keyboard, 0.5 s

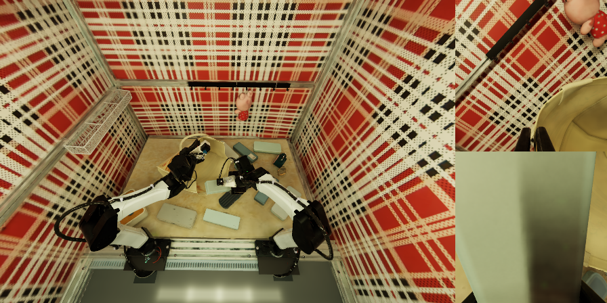R 23 748 391, -46 85 25, -10 -33 94, 66. L -143 557 518, 17 -8 98, 70 71 -6, 5. Camera 895, 1 77 64, 100 -1 0

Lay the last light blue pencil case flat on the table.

R> d41 f27 s23 k7 e11 l4 x39 L> x5
